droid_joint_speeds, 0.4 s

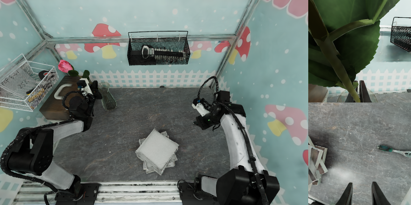R joints -11 78 73 -67 -15 -37, 290 -321 193, 34 18 -92, 46 -89 -1, 29. L joints -7 97 49 61 -1 -1, 495 257 290, 97 -7 21, -8 -100 3, 2. Camera -53 -79 796, 62 0 -78, 0 -100 0

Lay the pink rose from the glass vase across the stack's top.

[0.00, 0.00, 0.00, 0.00, 0.00, 0.00, 0.68, -0.13, -0.41, 0.50, -0.90, -0.12, 0.03, 1.00]
